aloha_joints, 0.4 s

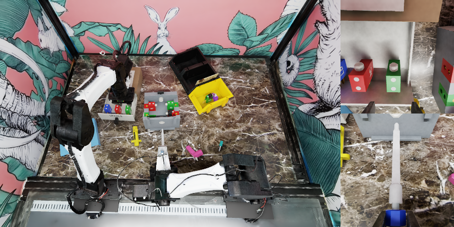R joints 94 109 68 -48 50 88, 107 38 72, 76 6 -65, 7 -100 0, 21. L joints -13 111 92 -70 -1 -12, 357 219 105, 0 0 -100, -4 -100 0, 40. Camera -97 6 875, 47 1 -88, 2 -100 0
[-0.231, 1.933, 1.606, -1.229, -0.021, -0.215, 0.42, 1.640, 1.903, 1.192, -0.829, 0.865, 1.540, 0.22]

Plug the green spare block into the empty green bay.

[-0.227, 1.955, 1.509, -1.091, -0.022, -0.220, 0.43, 1.640, 1.903, 1.192, -0.829, 0.865, 1.540, 0.00]
